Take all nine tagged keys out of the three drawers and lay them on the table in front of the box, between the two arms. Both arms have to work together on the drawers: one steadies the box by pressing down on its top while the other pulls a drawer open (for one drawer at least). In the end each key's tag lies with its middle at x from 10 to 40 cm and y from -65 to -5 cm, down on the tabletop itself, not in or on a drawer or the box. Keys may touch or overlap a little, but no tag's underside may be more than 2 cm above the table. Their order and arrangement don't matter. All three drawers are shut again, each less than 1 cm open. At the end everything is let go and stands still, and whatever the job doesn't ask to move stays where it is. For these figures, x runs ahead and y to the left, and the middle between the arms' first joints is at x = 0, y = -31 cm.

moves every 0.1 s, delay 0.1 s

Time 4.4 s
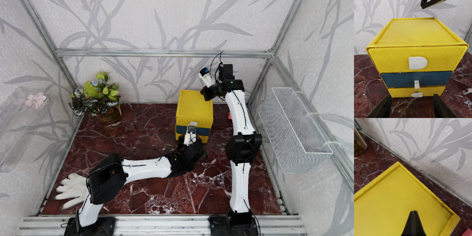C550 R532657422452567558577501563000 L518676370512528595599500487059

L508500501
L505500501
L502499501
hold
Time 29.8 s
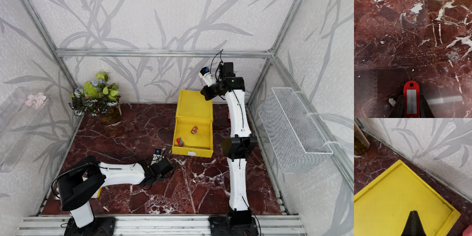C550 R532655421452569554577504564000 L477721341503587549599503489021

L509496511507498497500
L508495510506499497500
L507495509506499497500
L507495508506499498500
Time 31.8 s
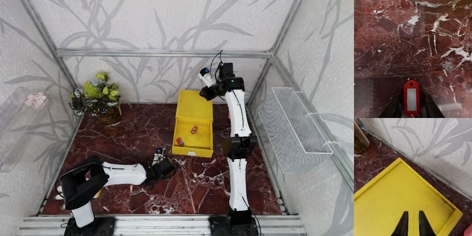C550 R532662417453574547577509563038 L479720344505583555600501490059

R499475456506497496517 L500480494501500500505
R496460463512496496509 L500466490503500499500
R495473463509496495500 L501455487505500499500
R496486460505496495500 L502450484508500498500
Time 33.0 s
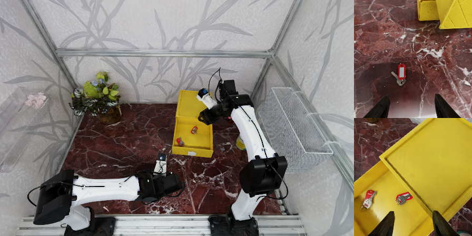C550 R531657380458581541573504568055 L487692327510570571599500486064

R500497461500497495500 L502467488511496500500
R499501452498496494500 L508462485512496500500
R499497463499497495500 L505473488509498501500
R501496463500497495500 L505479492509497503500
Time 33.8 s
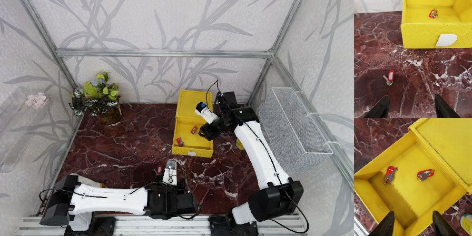C550 R530657359462585536570501572055 L500674318513555582599496487064

R503500489 L515484506512497504500
R503502492 L524483508513497503500
R502502493 L516487506511498503500
R502501494 L512491509510499503500
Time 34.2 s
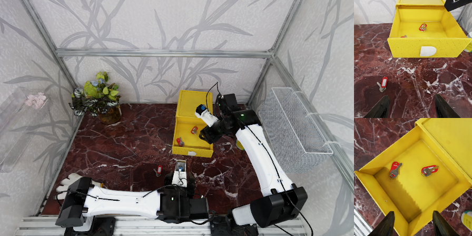C550 R530657357462586535570501572055 L508670320511547588599496490064

R501501494 L509495511509499504500
R501500495 L512497513508500504500
R500499496 L514498512507500503500
R500498498 L511498512506500503500
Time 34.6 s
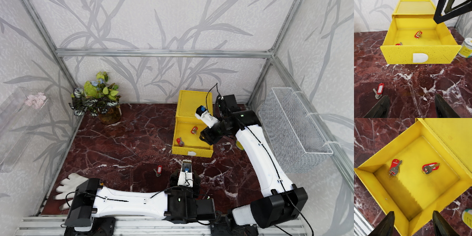C550 R531658356463586535570501572055 L512669321511541591599498489064

L508497512505500502500
L507497510505500503500
L506498510504500503500
L507499510504499503500
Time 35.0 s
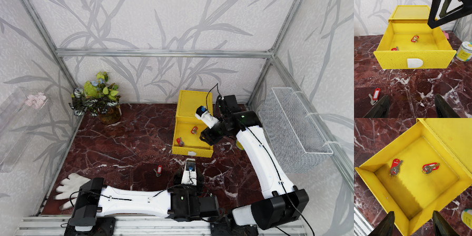C550 R531657356463586535569500572055 L515668323511538592599498489064

L506500510504499503500
L504499508503499503500
L501499506503500503500
L499499505502500503500
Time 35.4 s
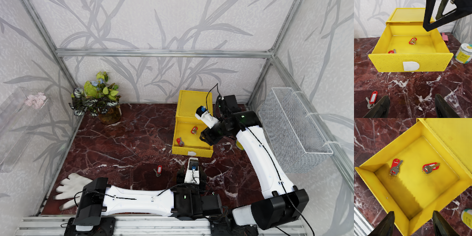C550 R531657356463586535569500572055 L517668325511536593599499489064

L498499505502499503500
L497500505502499503500
L497501505501499503500
L497501504501499503500
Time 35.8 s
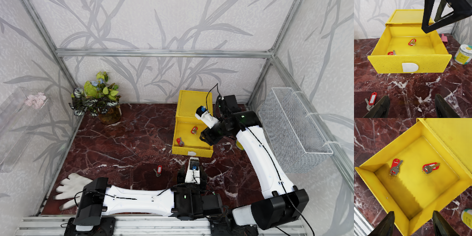C550 R531657356463586535569500572055 L517668325511535593599499489064

L498502502
L499502500
hold
hold
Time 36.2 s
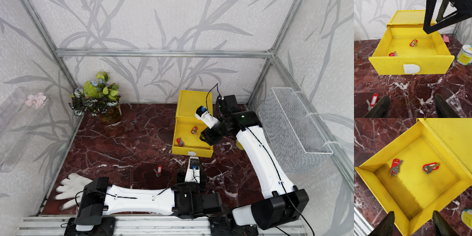C550 R531657356463586535569500572055 L517669326509535593599500490064

hold
hold
hold
hold
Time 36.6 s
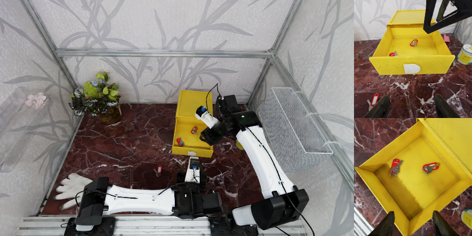C550 R531657356463586535569500572055 L517668326509535593599501490064

hold
R496501509501508500500
R492502519502515500500
R490503527503522501500
R491505534503526501500
R493507538503529501500
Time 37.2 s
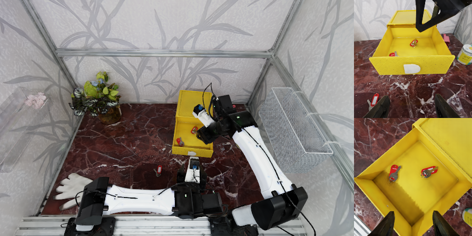C550 R527658360468585541578499563055 L517668326509535593599501490064

R493507539503530500500
R493503540504531501500
R493498540506532501500
R494495541507532502500
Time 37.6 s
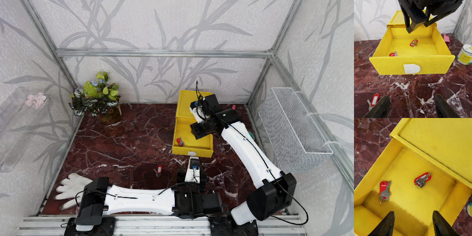C550 R523663368480586546591498542055 L517668326509535593599501490064

R494495540508532502500
R497499537508531501500
R499503533508531501500
R502509528509531501500
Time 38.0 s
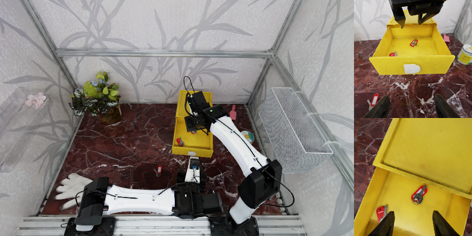C550 R520664377494585553598496518055 L517668326509535593599501490064

R505513524510531501500
R507517520511530501500
R510521515510527501500
R510522512509523500500
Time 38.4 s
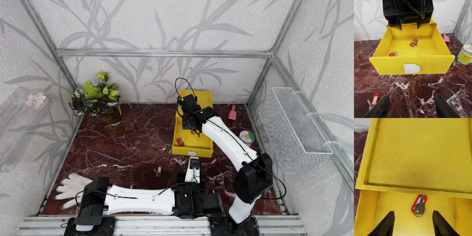C550 R520670380507581558600496493055 L517668326509535593599501490064

R509513511508517500500
R507509511507515500500
R506508511507513500500
R506510509506512499500
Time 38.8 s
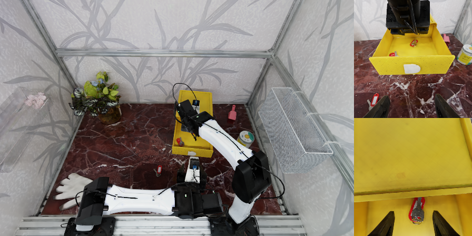C550 R521673381514578561598498480055 L517668326509535593599501490064

R505513507505511499500
R505512507505511499500
R505511507505511499500
R506511507504511498500
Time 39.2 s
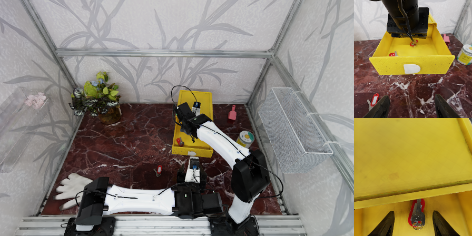C550 R522677381518577561596499473055 L517668326509535593599501490064

R505508507504508498500
R505506506503506498500
R505504505503505498500
R504502505503504498500
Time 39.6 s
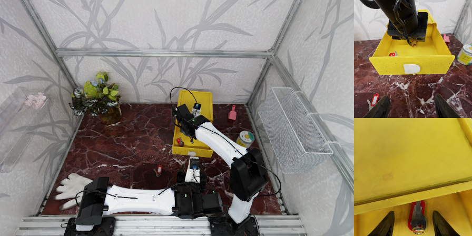C550 R522678382521576562595499469055 L517668326509535593599501490064

R504502505502504498500
R504502505502504498500
R503502504501503498500
R502501503
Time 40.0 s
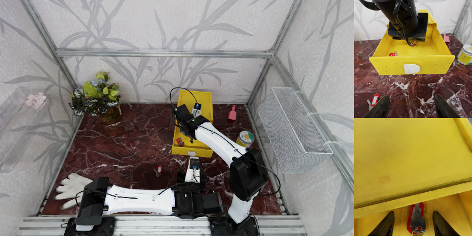C550 R523679382523575562594498467055 L517668326509535593599501490064

R501499502
R500497502
R499497502
R499497501
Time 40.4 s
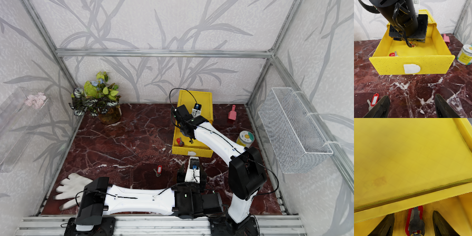C550 R523680383525575562594497466055 L517668326509535593599501490064

R499497501
R499498501
hold
hold
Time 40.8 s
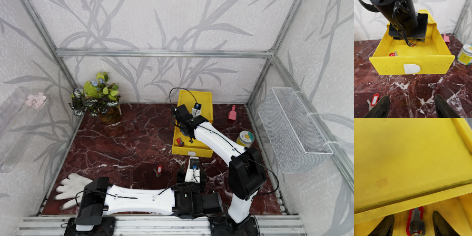C550 R523679383524574562594498466055 L517668326509535593599501490064

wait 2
R500505498500500500495
R501509496500500500495
R500513494500500500494
R501517491499500500494
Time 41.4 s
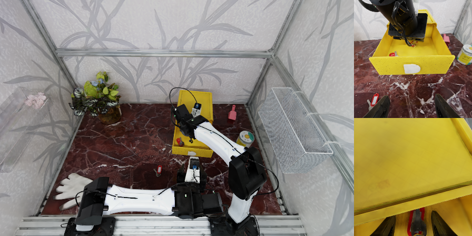C550 R523680383524574562594498466050 L517668326509535593599501490064

R500512491500500500494
R501506494501500500494
R501504495500500500494
R502504493499500500494
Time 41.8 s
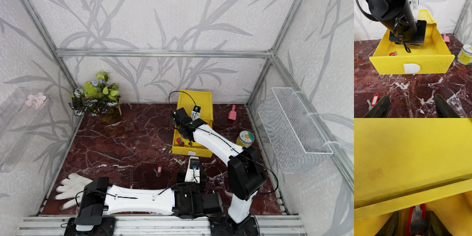C550 R522683383524574563594498466041 L517668326509535593599501490064

R502505493499500500494
R502505492499500500494
R503505492499500500494
R504505492498500499494
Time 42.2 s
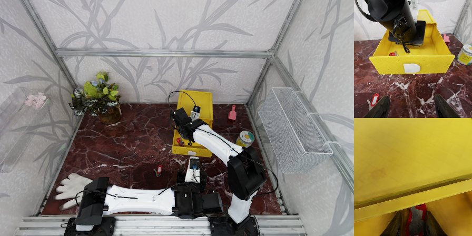C550 R522683383524573564594499466033 L517668326509535593599501490064

R504505491498499499494
R505505491498499499494
R505504491497500499494
R505504493497500498494
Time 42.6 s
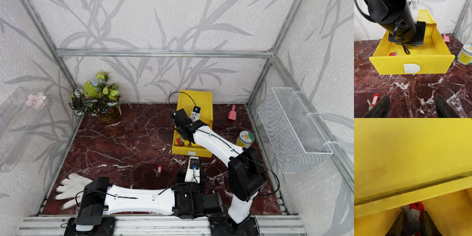C550 R522683382523573564594500466026 L517668326509535593599501490064

R503499495497500498494
R503495495497499498495
R500481495496495499495
R497468496495490499507
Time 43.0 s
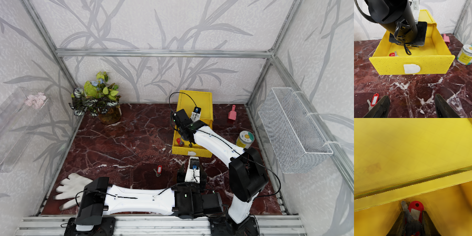C550 R523683381525574562594498466025 L517668326509535593599501490064

R493458497494484500500
R491450500496479502500
R492448497494476503500
R495449495493475503500
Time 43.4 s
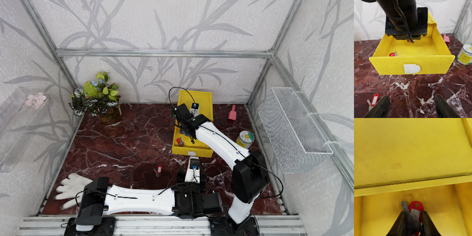C550 R521673378515580559598494482025 L517668326509535593599501490064

R502453486488479503500
R508458476483482503500
R520467471483487502500
R529479471485490502500
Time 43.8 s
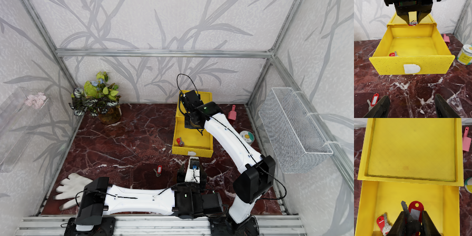C550 R524658374504586550600496499025 L517668326509535593599501490064

R531491473486492501500
R534491481495492502500
R536487489504491504500
R539487495511490505500
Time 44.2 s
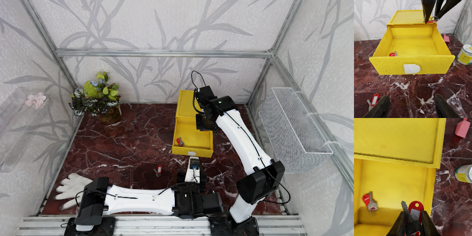C550 R537659366504593537600495503024 L517668326509535593599501490064

R524485504512491505500
R521485512515490505500
R523487516516489505500
R532490514516489505500
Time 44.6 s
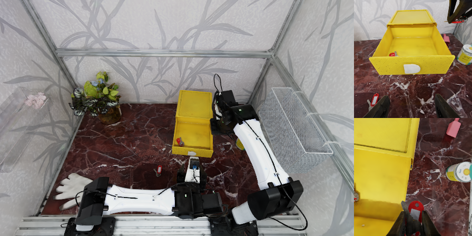C550 R548659362499591542600498508024 L517668326509535593599501490064

R524484514516491504500
R517490516517488504500
R515502516517486504500
R516508514516487504500
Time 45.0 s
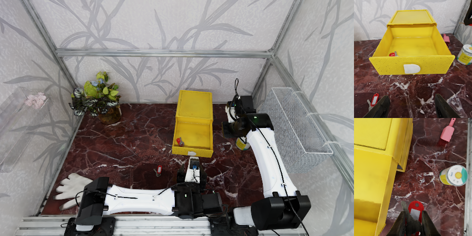C550 R559662362494588548599500513024 L517668326509535593599501490064

R510513517516488503500
R498514520517487502500
R494519521516487502500
R495507521515490502500
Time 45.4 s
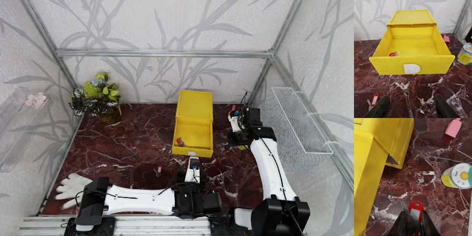C550 R562675360488587549598502520024 L517668326509535593599501490064

R497507523516491502500
R498509523517492502500
R498520520515491502500
R498509520514493502500
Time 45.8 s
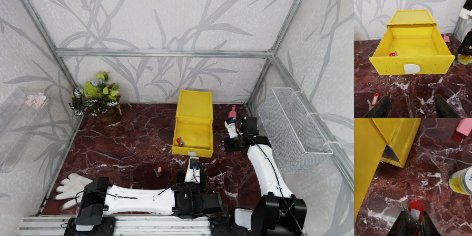C550 R561686360484585550597503526024 L517668326509535593599501490064

R499508523515492501500
R499512524516492501500
R499524521514491502500
R499516519512493502500
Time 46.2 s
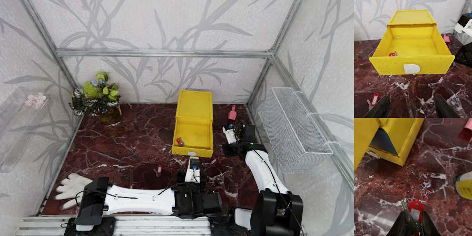C550 R561696360481583553595503531024 L517668326509535593599501490064

R499515522513492502500
R499515524514492501500
R499522522514491502500
R499517520512493502500
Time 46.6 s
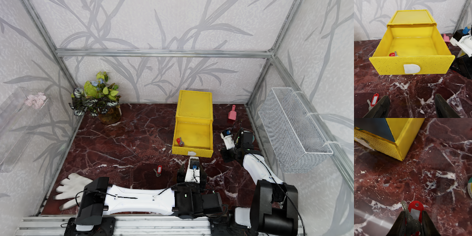C550 R561707360477582553594503535024 L517668326509535593599501490064

R499510521513493501500
R499503523514494501500
R499504522513494501500
R500504519511495501500
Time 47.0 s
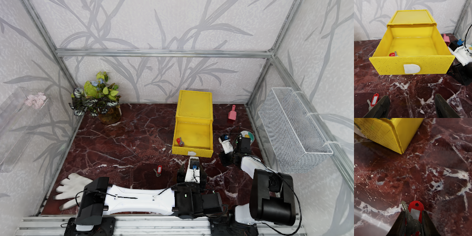C550 R561715361475580554592503539024 L517668326509535593599501490064

R500502518510496501500
R500497518510496501500
R500497517510497501500
R500497516509497502500
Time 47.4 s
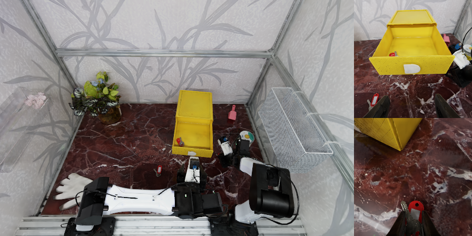C550 R561718362474579556592502540024 L517668326509535593599501490064

R500499514508497502500
R500500514508497502500
R500499513508497501500
R499496513507497501500
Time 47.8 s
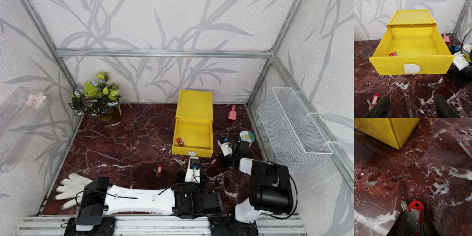C550 R561721362474579556591502540024 L517668326509535593599501490064

R500493514507498501500
R500491514508498501500
R500491514507498501500
R500492513507498501500
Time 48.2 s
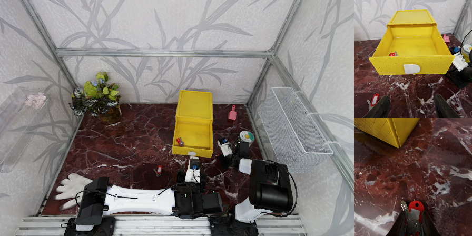C550 R561721362474578556591501541024 L517668326509535593599501490064

R499492513506498501500
R499493512506498501500
R500494509505498501500
R501494507504499501500
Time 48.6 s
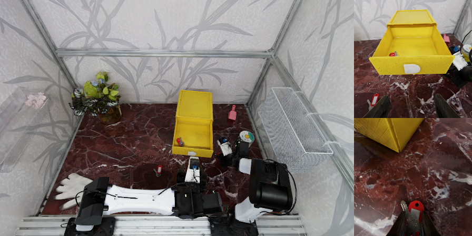C550 R561720364472576559591501542024 L517668326509535593599501490064

R501495505
R500497503
R500498502
hold
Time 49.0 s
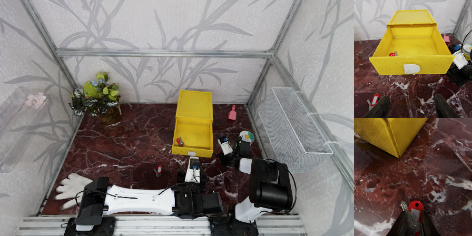C550 R561719365471574561591500542024 L517668326509535593599501490064

hold
hold
hold
R500498499499500500523
R500495499499500500523
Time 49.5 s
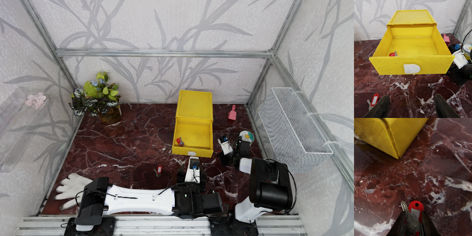C550 R561719366471574561591500542033 L517668326509535593599501490064

R500473499498499499514
R499452497498497499500
R499434497498495498500
R498431493495493498500
